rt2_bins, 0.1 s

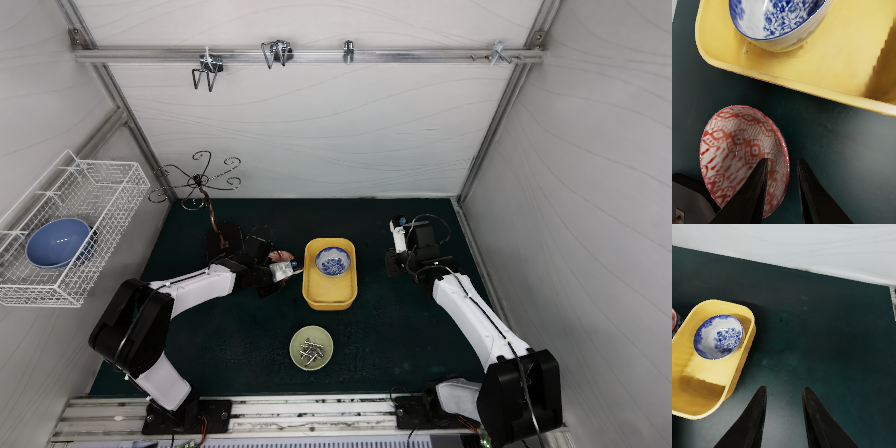R 352 -227 178, 67 16 -72, 22 -97 0, 37. L 354 112 57, 42 -33 -84, -89 -32 -32, 28. Camera -136 -46 883, 65 -2 -76, -2 -100 1

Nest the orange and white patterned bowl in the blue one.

0 128 128 128 128 128 128 153 128 128 128 128 128 129 210
